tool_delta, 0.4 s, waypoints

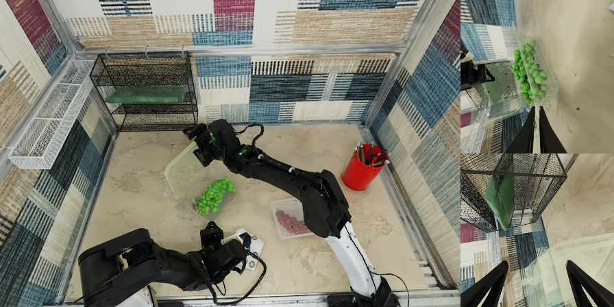R -141 670 591, -73 36 58, 29 93 -22, 86. L -72 812 354, -10 40 91, 2 92 -40, 7. Camera 878, -1 78 63, 100 2 0

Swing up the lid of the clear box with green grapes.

R504494491507504502499 L500500499500501501529
